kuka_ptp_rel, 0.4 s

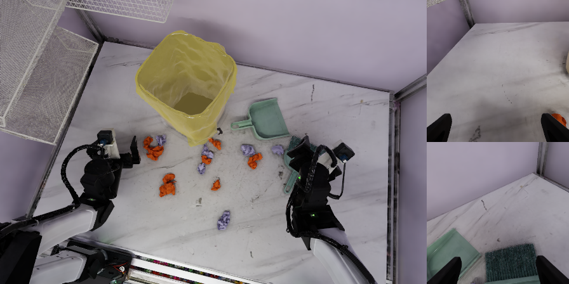R joints 17 96 45 21 31 30, 446 -253 127, 87 -27 -42, -38 -90 -21, 83. L joints -2 93 16 51 -19 0, 361 341 62, 87 27 -42, 24 -96 -12, 93. Camera 234 1 770, 25 6 -97, 22 -98 0

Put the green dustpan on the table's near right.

R: PTP_REL {A1 3.23, A2 6.20, A3 18.50, A4 -25.72, A5 -5.42, A6 16.44}
R: GRIP(74.3)
